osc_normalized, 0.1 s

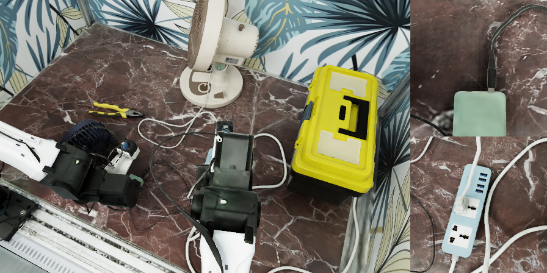R 221 -225 189, 55 25 -80, 41 -91 0, 49. L 165 8 51, 50 0 -87, -3 -100 -1, 62. Camera -47 -305 750, 51 23 -83, 41 -91 0

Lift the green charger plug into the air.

[0.000, 0.000, 0.000, 0.000, 0.000, 0.000, -0.11, 0.015, -0.001, -0.019, 0.000, 0.000, 0.000, -0.38]
